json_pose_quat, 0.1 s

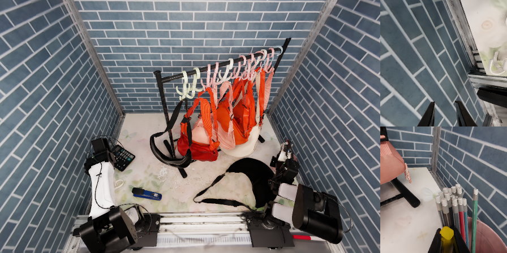R 300 -446 136, 87 -44 -22, -41 -89 18, 13. L 166 503 188, 1 68 -74, -45 -66 -61, 27. Camera -124 72 881, 64 -2 -77, -2 -100 1
{"right": {"position": [0.300, -0.446, 0.136], "rotation": [0.202, 0.774, -0.109, 0.590], "gripper": 0.013}, "left": {"position": [0.166, 0.503, 0.188], "rotation": [0.354, -0.906, 0.217, 0.079], "gripper": 0.027}}

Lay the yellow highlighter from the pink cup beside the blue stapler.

{"right": {"position": [0.309, -0.442, 0.181], "rotation": [0.202, 0.772, -0.109, 0.593], "gripper": 0.010}, "left": {"gripper": 0.028}}
